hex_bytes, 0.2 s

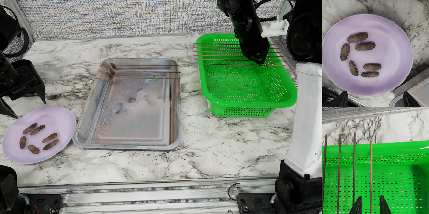R 296 369 521, 55 83 3, -8 9 -99, 19. L -349 377 341, 0 100 4, 74 -2 67, 67. Camera 500, -2 75 66, 100 2 0

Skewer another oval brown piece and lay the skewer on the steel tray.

800800800800800800CC47F47FC81580A7F9804413
